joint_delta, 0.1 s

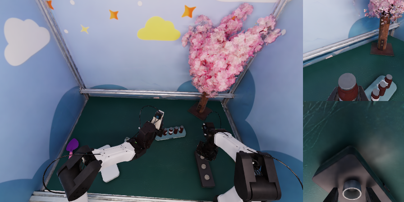R joints 2 93 55 -52 0 34, 261 -304 43, -1 0 -100, -57 -82 0, 37. L joints -47 106 64 30 -21 1, 406 -54 213, 88 -44 -20, -46 -88 -10, 25. Camera -56 -1 860, 68 0 -73, -1 -100 0

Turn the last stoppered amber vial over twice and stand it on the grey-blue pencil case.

R500500500500500500501 L499503497501498497476
